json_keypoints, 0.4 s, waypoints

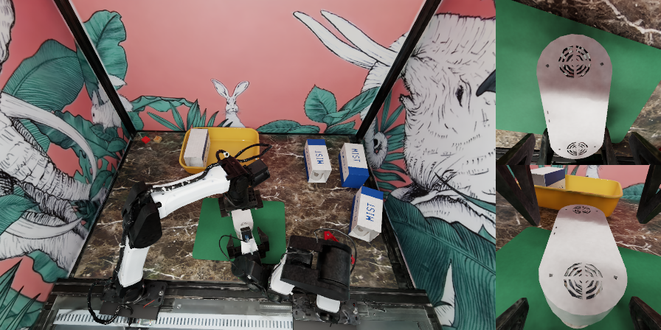R 203 -37 60, 91 29 -31, 31 -95 3, 95. L 265 -23 125, 5 -6 -100, 30 -95 8, 94. Camera -106 -73 878, 60 5 -80, 8 -100 0
{"right": {"points": [93.8, -71.6, 97.0, 184.6, 17.3, 58.0, 220.5, -91.7, 62.0]}, "left": {"points": [258.5, -15.1, 245.0, 281.4, -76.7, 129.7, 247.9, 31.5, 121.1]}}

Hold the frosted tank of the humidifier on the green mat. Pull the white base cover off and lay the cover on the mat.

{"right": {"points": [106.1, -66.5, 81.3, 199.1, 24.8, 54.0, 235.1, -84.2, 53.9]}, "left": {"points": [258.3, -21.8, 207.8, 275.9, -76.3, 87.8, 241.1, 32.7, 87.8]}}
